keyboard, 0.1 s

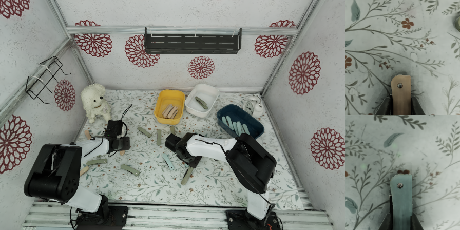R 87 778 352, 23 94 26, 79 -2 -61, 22. L -270 778 441, -3 87 49, 100 1 6, 23. Camera 792, -1 77 63, 100 1 0

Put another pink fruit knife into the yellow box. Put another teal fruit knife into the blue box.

R> a2 r2 w1 j1 x8 L> d1 r2 w2 i1 x3
